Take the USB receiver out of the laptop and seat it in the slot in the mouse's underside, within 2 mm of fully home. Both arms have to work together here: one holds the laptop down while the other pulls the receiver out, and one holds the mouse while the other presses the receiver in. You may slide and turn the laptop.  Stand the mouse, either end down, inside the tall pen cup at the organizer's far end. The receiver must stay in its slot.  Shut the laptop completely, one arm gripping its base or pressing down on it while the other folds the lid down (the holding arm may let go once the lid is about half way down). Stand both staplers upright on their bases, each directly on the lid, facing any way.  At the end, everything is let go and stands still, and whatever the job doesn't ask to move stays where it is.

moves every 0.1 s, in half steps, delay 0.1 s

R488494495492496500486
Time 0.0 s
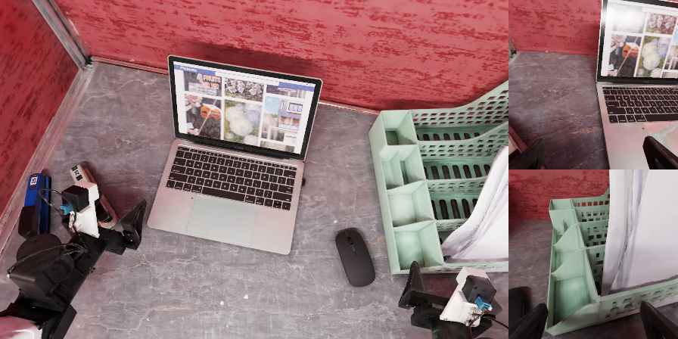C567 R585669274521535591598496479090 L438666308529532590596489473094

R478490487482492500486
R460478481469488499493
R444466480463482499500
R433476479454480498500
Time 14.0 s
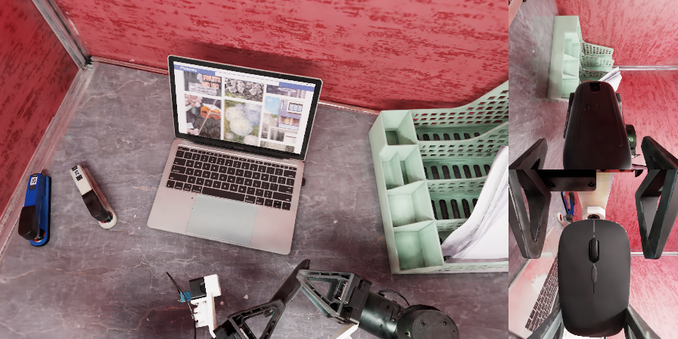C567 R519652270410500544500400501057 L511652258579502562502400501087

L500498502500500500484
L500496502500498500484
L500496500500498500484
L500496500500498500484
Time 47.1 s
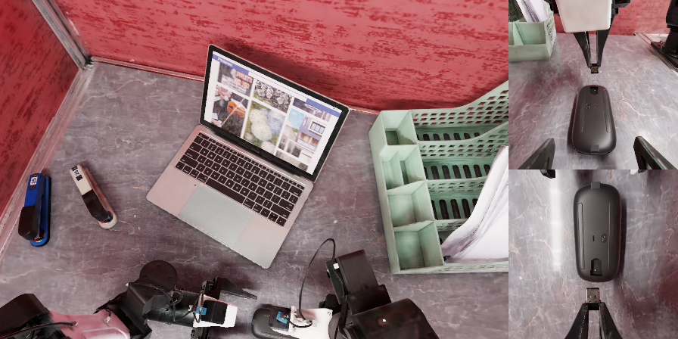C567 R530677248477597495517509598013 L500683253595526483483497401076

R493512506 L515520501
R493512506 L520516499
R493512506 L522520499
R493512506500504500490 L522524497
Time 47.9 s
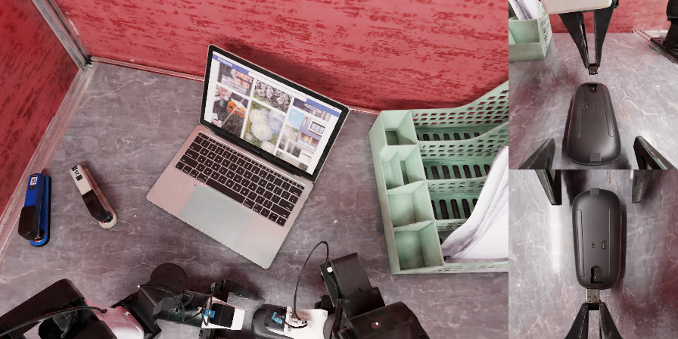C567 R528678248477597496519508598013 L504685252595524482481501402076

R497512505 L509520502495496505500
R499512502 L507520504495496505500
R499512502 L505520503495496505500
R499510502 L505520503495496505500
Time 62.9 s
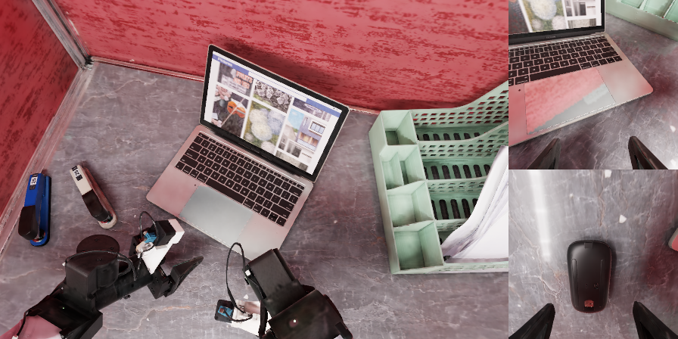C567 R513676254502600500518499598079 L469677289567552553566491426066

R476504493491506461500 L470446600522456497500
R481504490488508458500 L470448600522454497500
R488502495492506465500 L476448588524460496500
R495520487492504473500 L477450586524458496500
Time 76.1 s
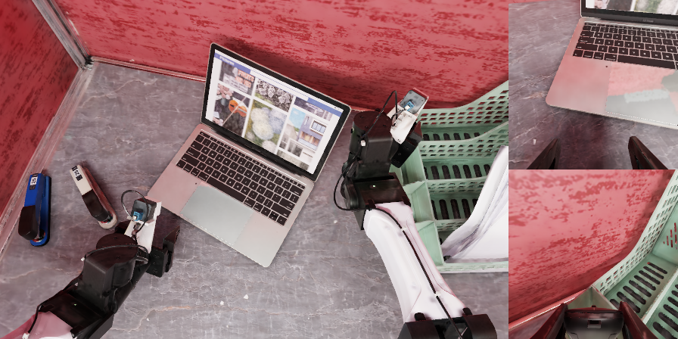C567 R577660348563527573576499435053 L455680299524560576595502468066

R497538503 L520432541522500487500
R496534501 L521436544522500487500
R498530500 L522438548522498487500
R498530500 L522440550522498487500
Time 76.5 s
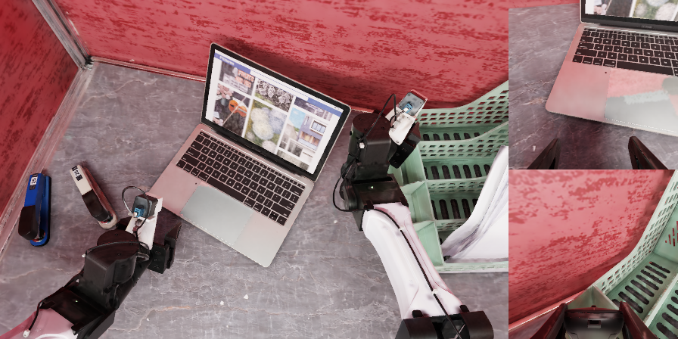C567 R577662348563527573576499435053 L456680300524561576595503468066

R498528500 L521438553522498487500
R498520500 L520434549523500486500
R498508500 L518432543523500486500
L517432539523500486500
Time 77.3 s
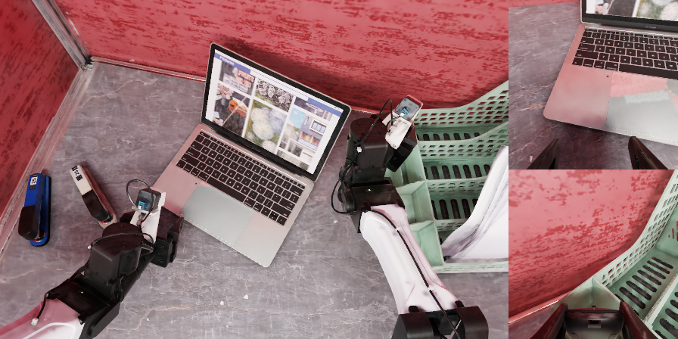C567 R577666348562528573576498435053 L457678304524558578595502469066

R500496500 L514446523520500489500
R500496500 L508462515515500492500
R500496500 L504474509509500494500
R500496500 L503484505
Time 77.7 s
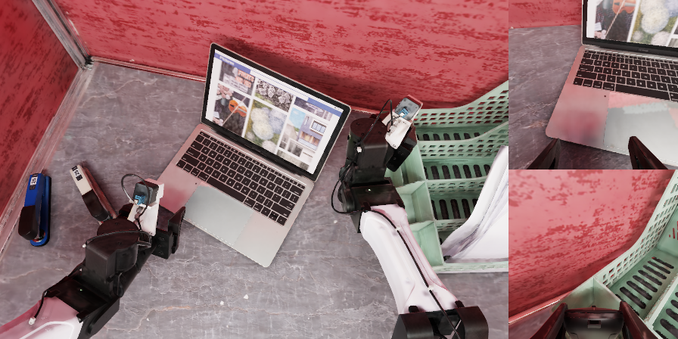C567 R577666348562528573576498436053 L459673307527552581595500469066

R500496500 L500494502
R500496500
R500496500
hold
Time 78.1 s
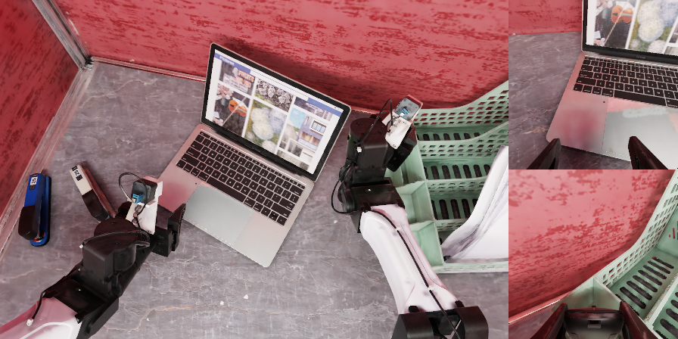C567 R577666348562528573576498436053 L459672307527551582595500469066

R500496500
hold
R500496500
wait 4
R500496500500502500528
R500496500500502500528
R502494500500502500519
R504496499
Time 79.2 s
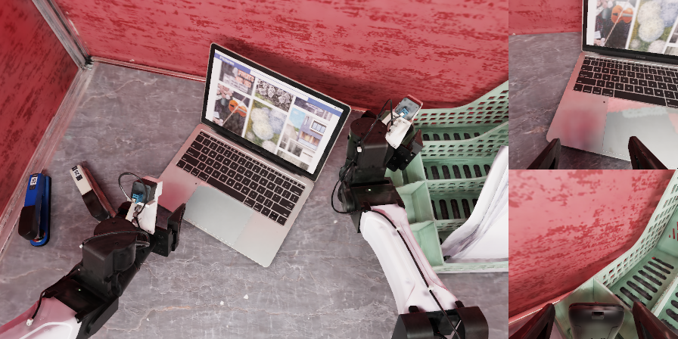C567 R577665349562528573576499436079 L459672307527551582595500469066

R499478494
R493462489
R488434482500496500500
R482400477502490500500
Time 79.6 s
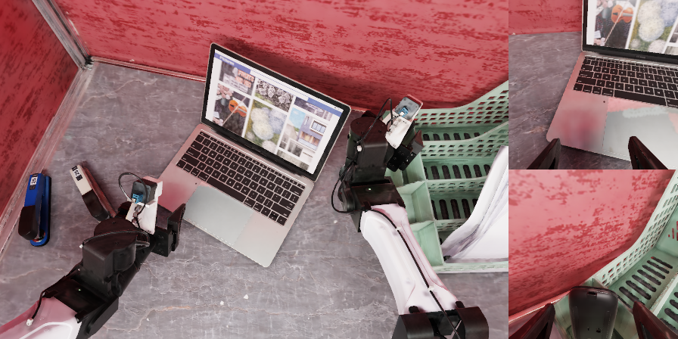C567 R577666348563529572576497435079 L459672307527551582595500469066

R476394475504474501500
R468406479505460503500
R464438480503448503500
R461464484503442503500
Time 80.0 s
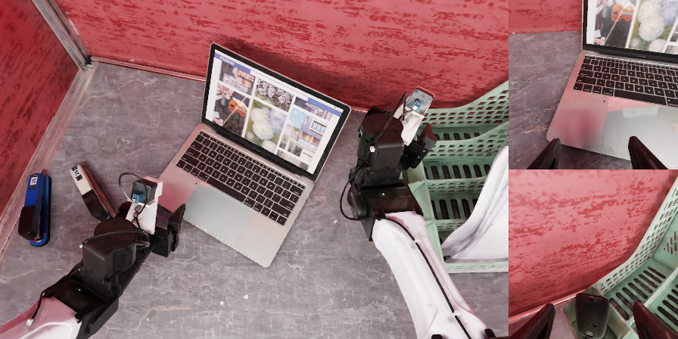C567 R573651343552529580584499446079 L459672307527551582595500469066

R461476484502438501500
R461470482507438503500
R453460482511436502500
R444452480513434503500
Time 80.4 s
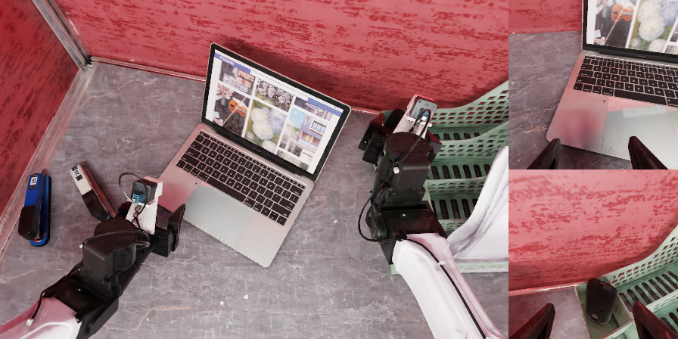C567 R571653339529533590595500469079 L459672307527551582595500469066

R438452480515432503500
R437458478515434501500
R437468476513434501500
R434474474512434499500
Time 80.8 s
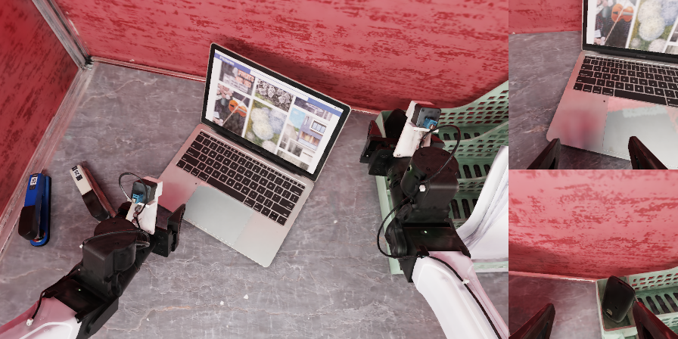C567 R564650336499531595600504500079 L459672307527551582595500469066

R432478475512432499500
R432478473512432499500
R430480475512432499500
R429484478512434499500
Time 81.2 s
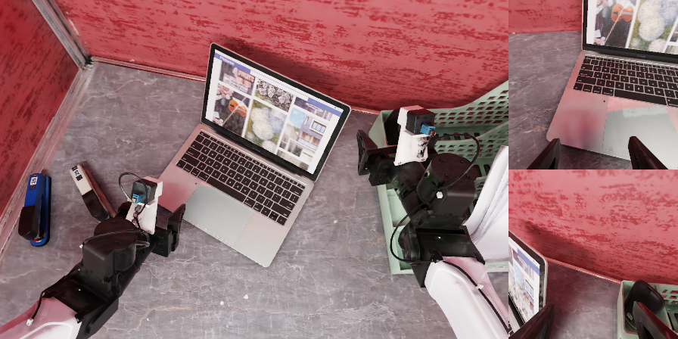C567 R558649334475528592597505525079 L459672307527551582595500469066

R431492485512436499500
R435496493512440499500
R446508498508448498500
R456526496501458498500
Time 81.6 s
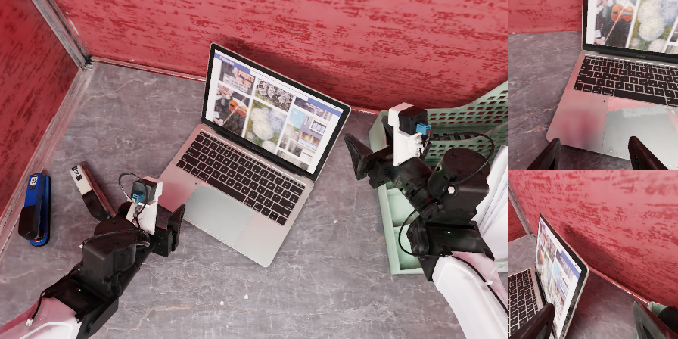C567 R550645334451522584587502550079 L459672307527551582595500469066

R464532496498464499500
R469534497496468499500
R473534498496472499500
R475536498496474499500
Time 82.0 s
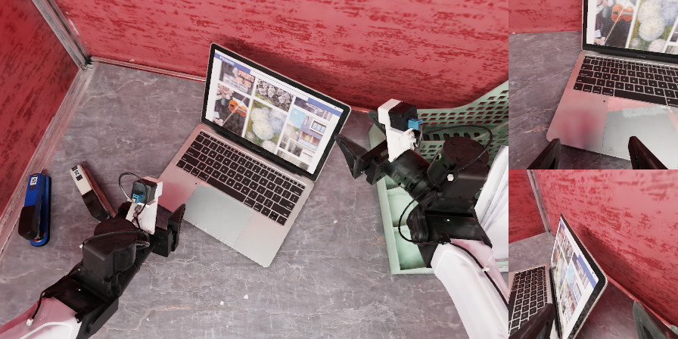C567 R546645335440521578579500561079 L459672307527551582595500469066

R479536497496476499500
R485534495494480499500
R490534492494486501500
R494532491494490501500
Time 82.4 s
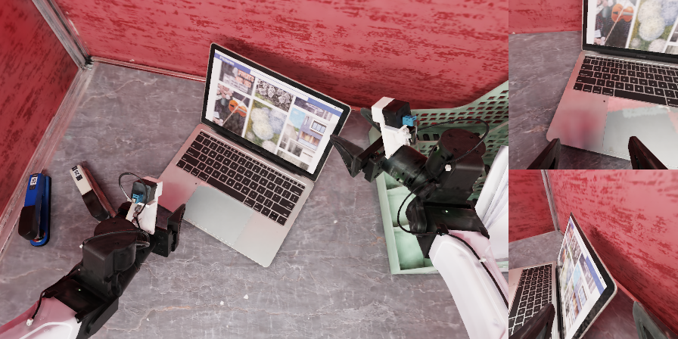C567 R544646336435521573575500567079 L459672307527551582595500469066

R496530493494492501500
R496532493494492501500
R497530495494494501500
R497522497494496501500
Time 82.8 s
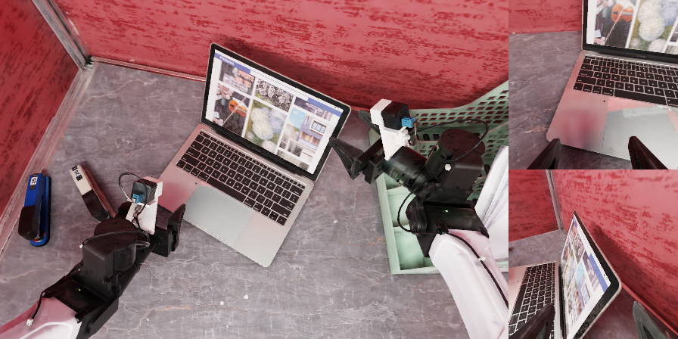C567 R543649335433522571573501569079 L459672307527551582595500469066

R497512497
hold
hold
hold
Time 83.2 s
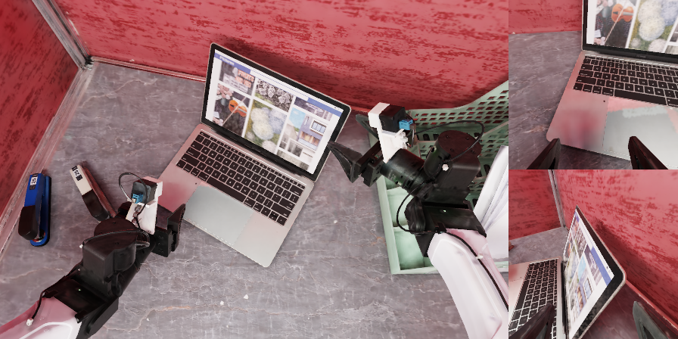C567 R543650335432522570572502569080 L459672307527551582595500469066

hold
R497500505 L507514519
R492500508 L512528540
R485502514 L514554542
R482502521 L512570534
R481502525 L510560518
R473502527 L510542514508502498500
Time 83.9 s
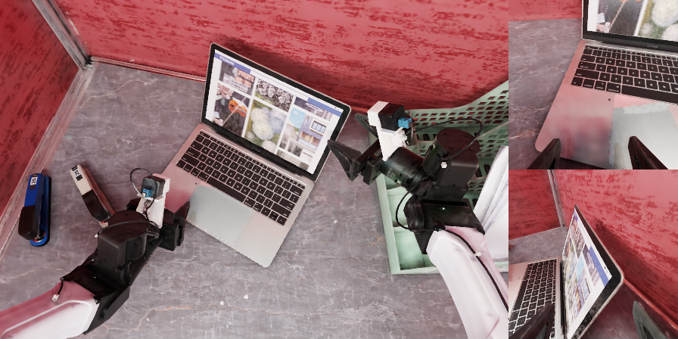C567 R543651337432522570572502570079 L460683311526555580595500469066

R469502526 L505530505504502499500
R471502525 L499534494499502502500
R473504527 L494542485493502506500
R476504528 L491550480488502509500
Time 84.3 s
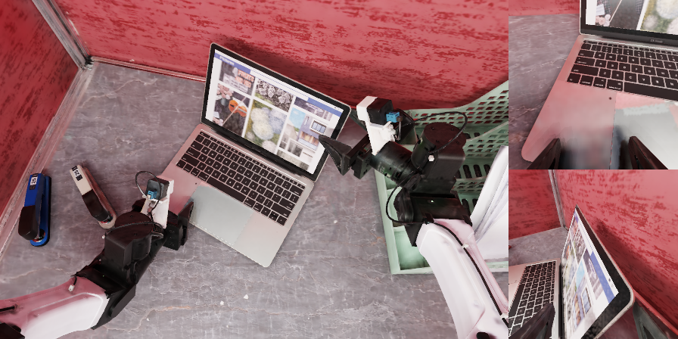C567 R538652340431522569571501570080 L460686312526554580595500469066

R476504528 L490554476486502510500
R475504526 L487558472482502510500
R472494503 L486566468480502513500
R469482481498502500500 L483574463477502514500
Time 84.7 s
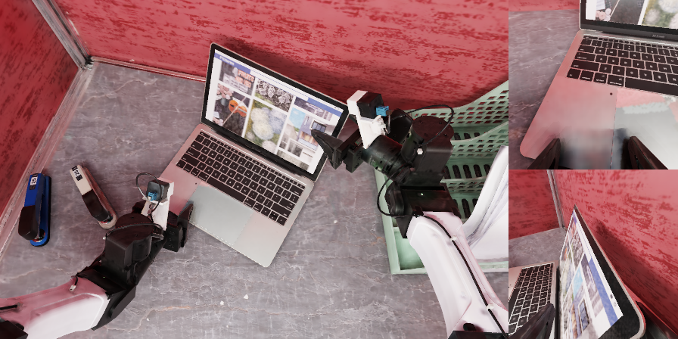C567 R535654342431523569571502570080 L460687311526554580595500469066

R462470453498500499500 L483574463477502514500
R458442436501498498500 L483574463477502514500
R462408445510500498500 L483572463477502514500
R460394444514498497500 L483572463477502514500
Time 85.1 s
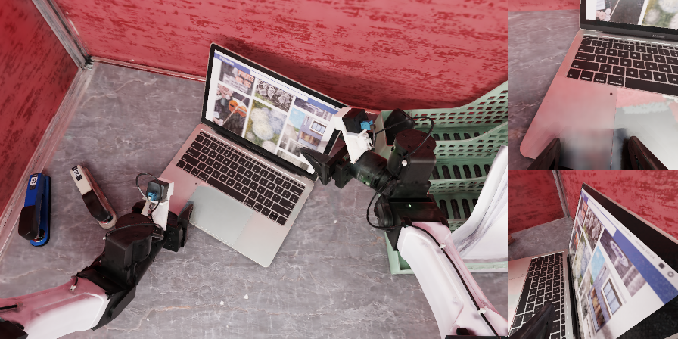C567 R531658334432531567571508570080 L460687311526553580595500469066

R450398436516494496500 L484570465477502514500
R446404437516492496500 L484572465475502514500
R440412430513490495500 L484572465475502514500
R437418426513490493500 L484572465474500512500
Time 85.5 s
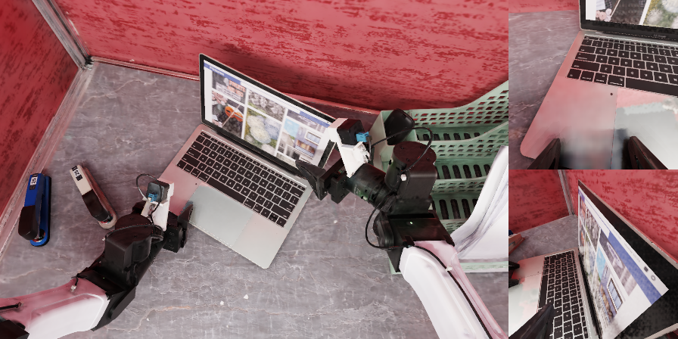C567 R527655326432533565571508570080 L460687311526553580595500469066

R445424439515490494500 L484570465476500512500
R441432434513488493500 L484570465476500512500
R438440428511488493500 L484572465474500512500
R430454414506486490500 L484572465474500512500
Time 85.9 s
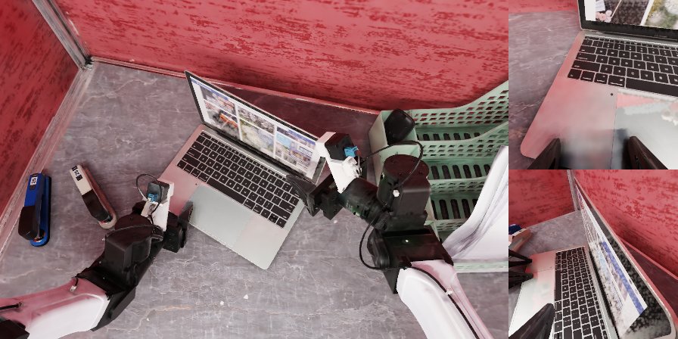C567 R523653317433537564571506571080 L460687311526553580595500469066

R427462406504486491500 L484572465474500512500
R429474410502486489500 L484570465474500512500
R434488411500486490500 L484570465474500512500
R450486436502488491500 L484570465476500512500
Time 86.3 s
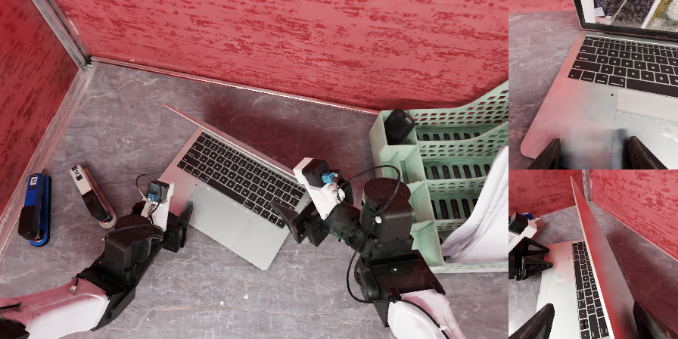C567 R515654305433543560568503574080 L460687311526553581595501469066

R454498437500490492500 L484568467476500512500
R456510434498490490500 L484568467476500512500
R462506441496492493500 L486568466476502512500
R462512443496492491500 L486568466476502512500
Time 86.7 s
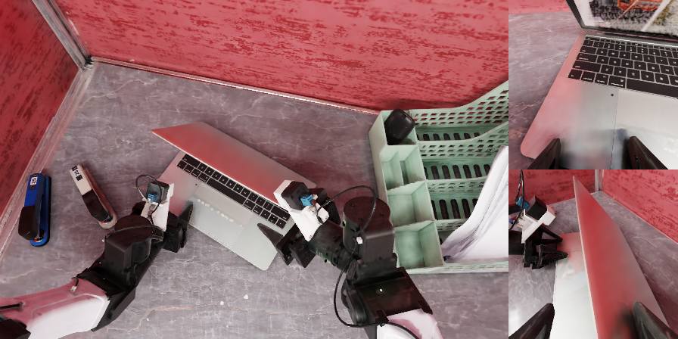C567 R509659296433549555564502576080 L460687311526553581595500469066

R467516448495494489500 L486568466474502512500
R468526444493494487500 L492542481485500508500
R468534442491494488500 L499516496495500503500
R474526451491494490500 L503506503500500500500
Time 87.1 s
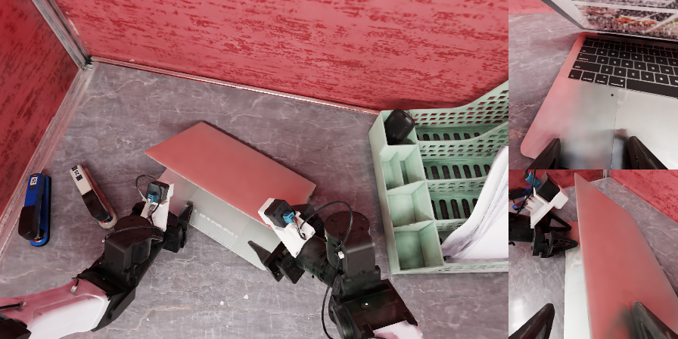C567 R505664291434554553563501578080 L460687311526552581595500469066

R477532454491494490500 L497480497500500500500
R479538456491494488500 L493452489504500499500
R483532461493496489500 L493452489
R485546460491496488500 L486444477505500497500
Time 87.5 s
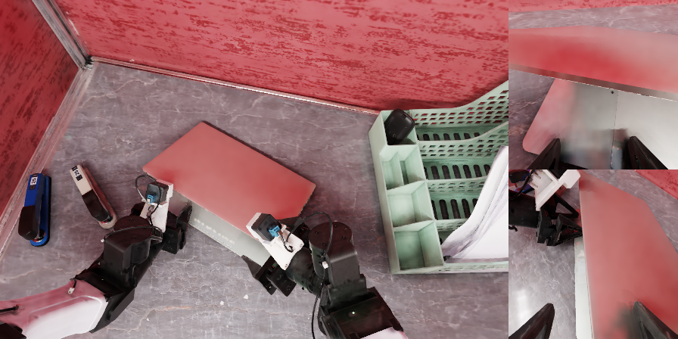C567 R502669286436559549561500579080 L458686309526555579595501469066

R487558462488498484500 L483440473509500496500
R489568463486498483500 L471434455509498494500
R492578465483498481500 L466424452509496494500
R497574468484498483500 L473428463511494493500
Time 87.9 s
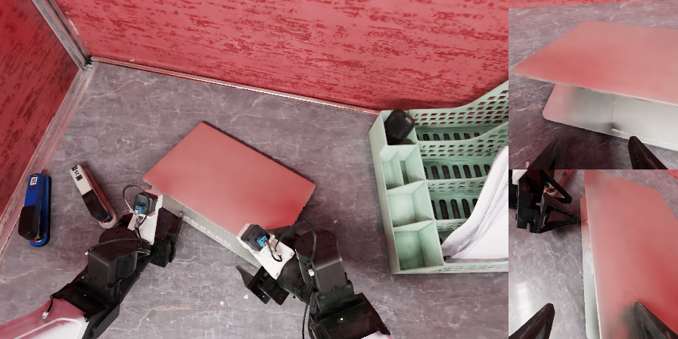C567 R500676283439564545559500581080 L453680300525556579595501469066

R499570471484498483500 L468432479503482493500
R502568475486498485500 L458442485492470494500
R508564471484500485500 L443442495486460495500
R513560468482502484500 L437432511486454495500
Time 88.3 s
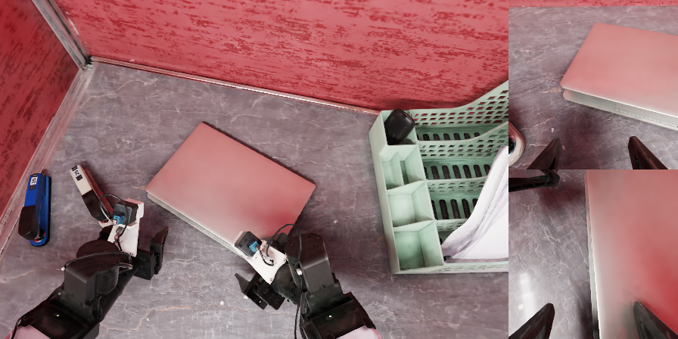C567 R500683281441569542558501581080 L448675295519560577597498478066

R516556465482502484500 L430428527486452495500
R520556462480504484500 L423434530483452496500
R516550465483502488500 L421440533483452496500
R515546468483504488500 L422442535483452496500
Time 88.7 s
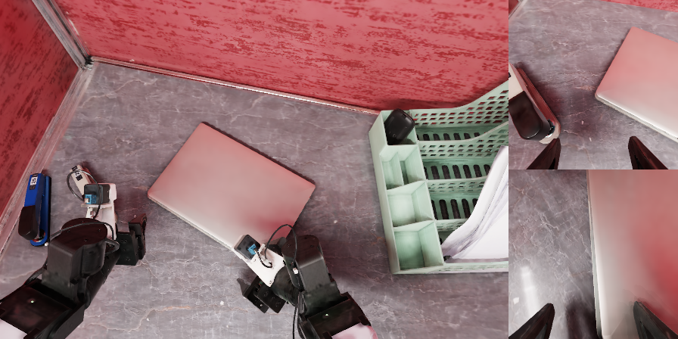C567 R500685280443572540558501581080 L436667301501569572600495504066

R506522482492502494500 L425452538481454496500
R497500497500500500500 L428462542479454497500
R497480495 L430472541479454497500
R497462495 L435474540481454498500
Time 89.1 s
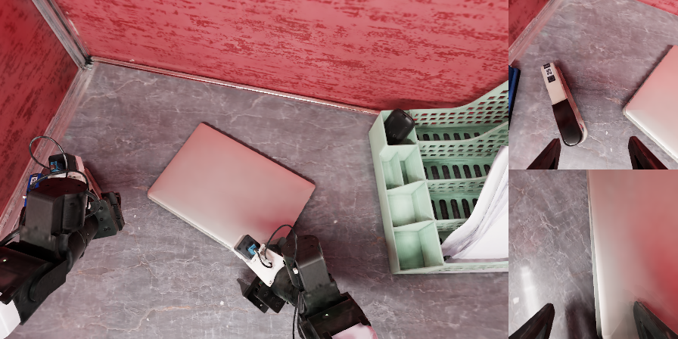C567 R501685280443572540558501582080 L425663308487579560596495528066

R505436485 L442482534483456498500
R511410475 L449488528485458499500
R509402477 L462488521490466500500
R518406465506500501500 L469496516490468500500
